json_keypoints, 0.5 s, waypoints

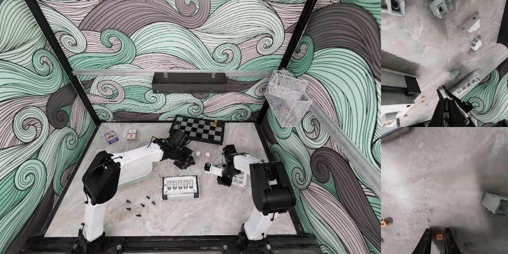R 290 -231 14, 8 23 -97, 94 -35 0, 17. L 345 -83 108, 19 -55 -81, 71 -50 50, 7. Camera -123 -65 854, 69 -1 -72, 0 -100 1
{"right": {"points": [280.2, -258.3, 130.5, 272.5, -224.6, 14.1, 307.0, -237.4, 13.9]}, "left": {"points": [321.5, -17.5, 205.7, 354.3, -90.0, 114.8, 335.2, -76.5, 101.2]}}

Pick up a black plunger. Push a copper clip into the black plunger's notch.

{"right": {"points": [282.6, -258.1, 134.0, 274.7, -224.6, 17.6, 308.9, -237.2, 17.4]}, "left": {"points": [321.2, -17.8, 205.8, 351.7, -88.2, 112.9, 337.6, -78.2, 102.9]}}
